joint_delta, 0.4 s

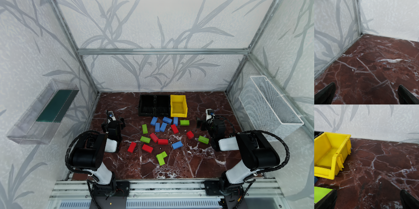R joints 6 93 23 52 1 -3, 401 -268 104, 94 8 -33, 10 -99 4, 90. L joints -3 94 22 54 -28 -6, 385 352 105, 87 40 -30, 40 -91 -6, 90. Camera -122 55 884, 64 0 -77, -1 -100 0

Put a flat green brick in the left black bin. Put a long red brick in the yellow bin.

R529462529350534510500 L449423493338452439500
